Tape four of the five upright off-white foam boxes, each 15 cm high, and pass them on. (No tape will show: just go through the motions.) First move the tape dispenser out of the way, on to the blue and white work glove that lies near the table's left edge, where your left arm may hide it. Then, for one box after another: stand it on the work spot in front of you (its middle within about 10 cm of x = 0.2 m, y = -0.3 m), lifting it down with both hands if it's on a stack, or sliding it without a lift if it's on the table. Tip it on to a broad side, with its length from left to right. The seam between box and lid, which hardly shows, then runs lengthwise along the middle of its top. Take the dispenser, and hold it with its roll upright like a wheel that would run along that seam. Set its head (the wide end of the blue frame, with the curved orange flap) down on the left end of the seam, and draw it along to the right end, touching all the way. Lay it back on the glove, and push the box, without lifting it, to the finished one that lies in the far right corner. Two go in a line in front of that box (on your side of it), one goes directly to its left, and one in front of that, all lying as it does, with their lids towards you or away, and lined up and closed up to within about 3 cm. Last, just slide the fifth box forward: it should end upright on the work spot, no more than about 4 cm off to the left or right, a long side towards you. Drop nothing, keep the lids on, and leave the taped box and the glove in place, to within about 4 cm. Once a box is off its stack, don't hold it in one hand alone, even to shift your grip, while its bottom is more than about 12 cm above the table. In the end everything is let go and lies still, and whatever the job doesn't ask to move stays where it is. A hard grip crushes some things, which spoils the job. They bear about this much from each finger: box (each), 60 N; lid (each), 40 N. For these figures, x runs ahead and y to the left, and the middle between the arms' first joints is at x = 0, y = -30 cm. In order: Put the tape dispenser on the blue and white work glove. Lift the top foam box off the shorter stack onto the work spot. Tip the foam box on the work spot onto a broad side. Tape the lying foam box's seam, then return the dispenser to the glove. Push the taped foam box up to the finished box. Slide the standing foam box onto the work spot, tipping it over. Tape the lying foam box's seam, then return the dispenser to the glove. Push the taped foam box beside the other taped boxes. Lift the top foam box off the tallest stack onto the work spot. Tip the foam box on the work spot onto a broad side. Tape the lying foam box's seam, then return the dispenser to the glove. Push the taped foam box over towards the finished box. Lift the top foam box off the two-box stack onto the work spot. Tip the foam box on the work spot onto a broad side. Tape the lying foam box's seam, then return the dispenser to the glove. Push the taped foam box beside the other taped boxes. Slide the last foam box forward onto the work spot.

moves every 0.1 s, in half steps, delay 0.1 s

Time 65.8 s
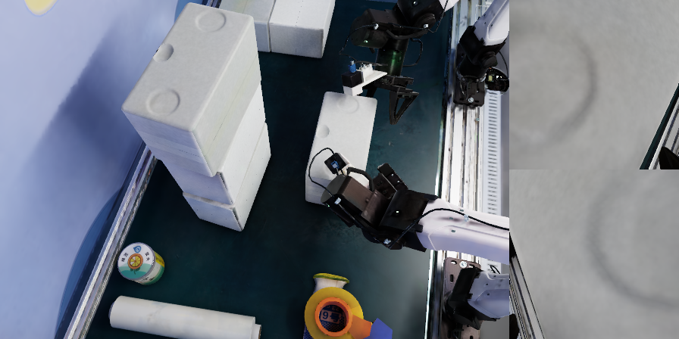C564 R559693374483570431449554567096 L545693333507570571578452540096

R654454455481462496500 L684460492520546471500
R638456456476462496500 L667460494521546470500
R621456459475464497500 L652460494520544468500
R591456461473470498500 L623460500521538470500
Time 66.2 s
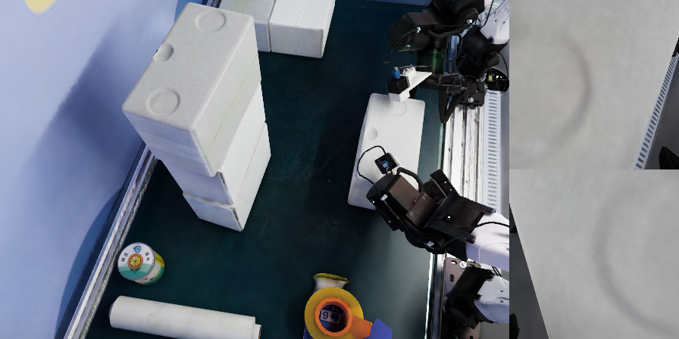C564 R584693372499572431444557561096 L570692328525570567580446527096

R573456461473472498500 L602460504520532471500
R545456462471478499500 L573462511520524476500
R524456463471482502500 L552464515519518478500
R508458464472486504500 L535464518522514482500
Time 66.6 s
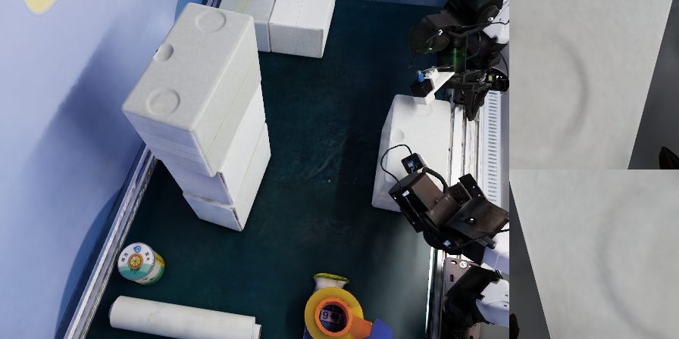C564 R595692371507572431442559556096 L582692326536569563578441520096

R504458465473488505500 L527464521521514484500
R501458464471488506500 L526466522522514486500
R499458465471488506500 L526466522522514486500
R498458466471488506500 L524466523522514486500
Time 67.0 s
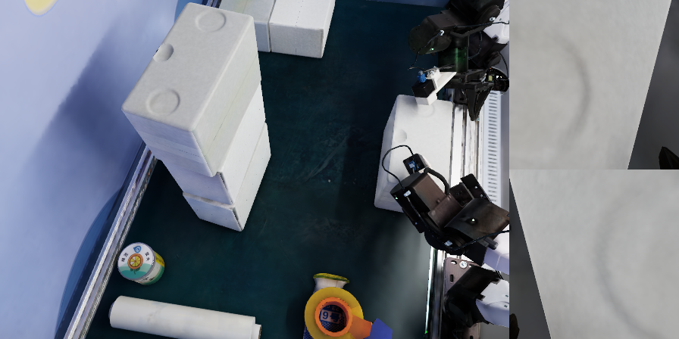C564 R596692371508572431442560555096 L583691325537568563577440520096

R498458466471488506500 L523466521522514486500
R498458466471488506500 L523466521523514488500
R498458466472488508500 L523466521523514488500
R491446463469488510500 L519454526526514488500
R483434461465490512500 L513442532530514488500
R459408462460494516500 L492416543537508488500
R432382463456502521500 L469390555543502489500
R395370469456510523500 L437376566545494496500
